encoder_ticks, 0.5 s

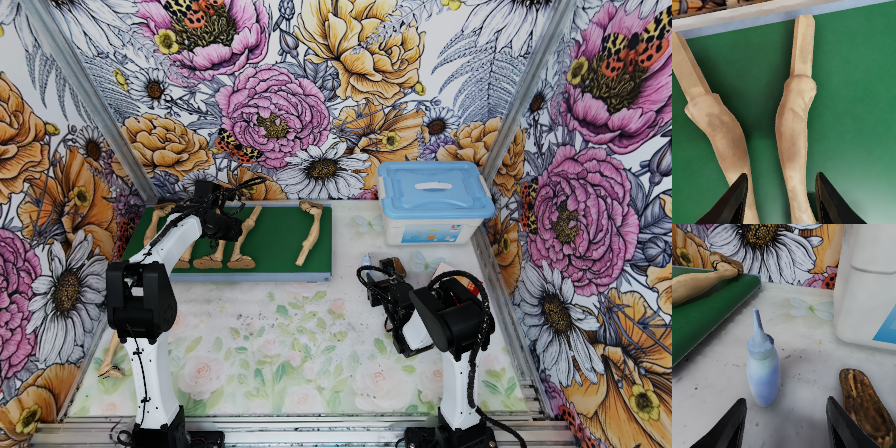R joints 18 117 29 73 5 1, 424 -178 48, 94 23 -26, 24 -97 2, 56. L joints -3 126 107 -41 4 7, 544 261 107, 50 -10 -86, -20 -98 0, 49. Camera -104 -49 901, 65 -1 -76, -1 -100 0
2247,3382,2378,2876,2101,2055,56,2013,3480,3263,1585,2090,2126,49

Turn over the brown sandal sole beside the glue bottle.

2241,3233,2421,2556,2322,2183,64,2171,3179,2886,1647,2139,2308,49
